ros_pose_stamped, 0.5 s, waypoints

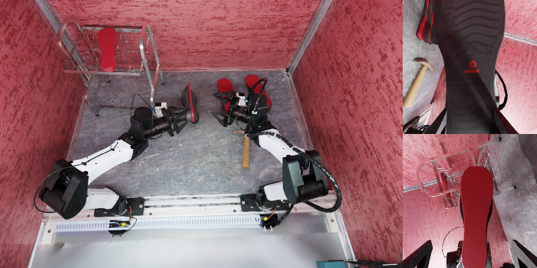R 355 -106 233, 51 85 -15, -28 0 -96, 95. L 305 13 240, 48 -86 -16, 29 -1 96, 49. Camera -148 -24 955, 46 -2 -89, -4 -100 1
right_pose: {position: {x: 0.3550, y: -0.1057, z: 0.2332}, orientation: {x: -0.700, y: 0.289, z: -0.097, w: 0.645}}
right_gripper: {position: 0.0945}
left_pose: {position: {x: 0.3048, y: 0.0130, z: 0.2399}, orientation: {x: 0.707, y: 0.282, z: 0.085, w: 0.644}}
left_gripper: {position: 0.0494}

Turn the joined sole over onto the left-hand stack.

right_pose: {position: {x: 0.3550, y: -0.1057, z: 0.2333}, orientation: {x: -0.700, y: 0.289, z: -0.098, w: 0.646}}
right_gripper: {position: 0.0950}
left_pose: {position: {x: 0.3048, y: 0.0132, z: 0.2422}, orientation: {x: 0.707, y: 0.280, z: 0.088, w: 0.643}}
left_gripper: {position: 0.0343}
